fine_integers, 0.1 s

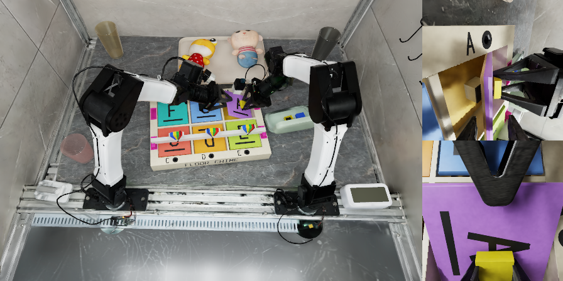R 361 -122 53, -6 58 -81, 99 13 2, 31. L 351 -47 80, 13 -85 -52, 6 -52 85, 27. Camera -197 -1 840, 45 1 -89, 2 -100 1
36133,-12151,5285,-17253,-19734,-5773,3056,35051,-4740,8026,21137,1400,982,2748

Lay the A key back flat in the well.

36127,-12149,5289,-17247,-19741,-5775,0,34970,-5055,7343,21230,1598,868,2750
